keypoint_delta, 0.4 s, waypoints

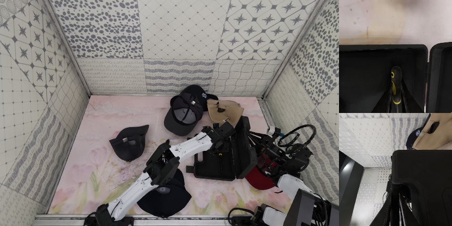R 350 663 418, -68 -1 73, -1 100 0, 18. L 277 861 454, 39 89 25, 92 -37 -13, 16. Camera 884, 1 78 63, 100 -1 0

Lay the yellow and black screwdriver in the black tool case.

R500500500500515500500485500 L507505499486504509515493504
